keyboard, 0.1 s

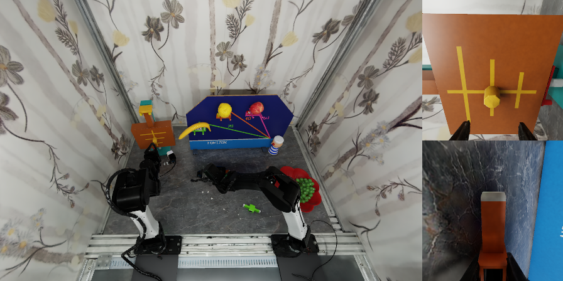R 51 885 484, -3 69 72, 6 -72 69, 26. L -300 756 551, -16 2 99, 1 100 -2, 52. Camera 912, 1 78 63, 100 -1 0

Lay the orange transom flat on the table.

R> f2 x26
